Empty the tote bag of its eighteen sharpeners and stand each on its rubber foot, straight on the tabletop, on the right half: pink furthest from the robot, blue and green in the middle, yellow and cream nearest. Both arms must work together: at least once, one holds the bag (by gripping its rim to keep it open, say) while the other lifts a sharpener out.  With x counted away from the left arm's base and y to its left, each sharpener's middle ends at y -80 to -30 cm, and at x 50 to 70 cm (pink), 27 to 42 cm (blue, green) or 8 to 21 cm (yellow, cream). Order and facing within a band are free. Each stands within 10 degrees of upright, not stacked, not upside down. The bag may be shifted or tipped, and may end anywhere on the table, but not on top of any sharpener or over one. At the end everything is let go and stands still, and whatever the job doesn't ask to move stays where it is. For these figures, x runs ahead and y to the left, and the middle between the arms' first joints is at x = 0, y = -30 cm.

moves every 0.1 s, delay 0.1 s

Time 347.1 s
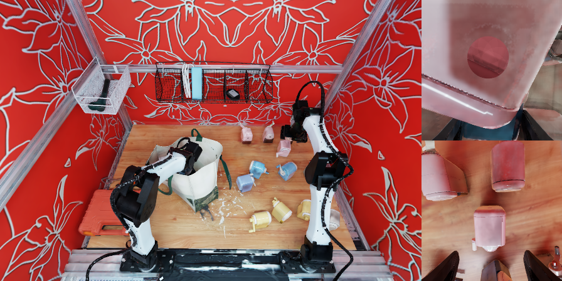C549 R595688414506596528598500479073 L457707367476594522578506563062

L500499500500500500460
L500499500500500500460
hold
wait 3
R497499497499498501517 L503494495
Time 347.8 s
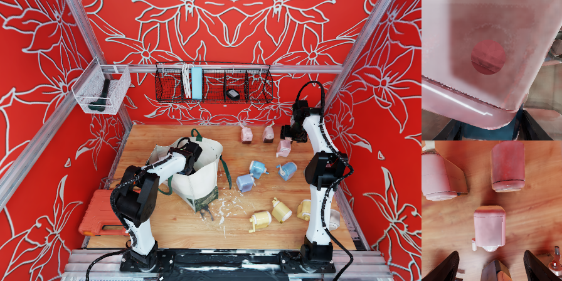C549 R595688414506596528598500479073 L457707367476594522578506563062

R494498495499497503517 L506489489
R489495491499494505509 L511479486501501498490
R485492486499491507500 L516469484502502497490
R481489481499489509500 L521457491503503493490
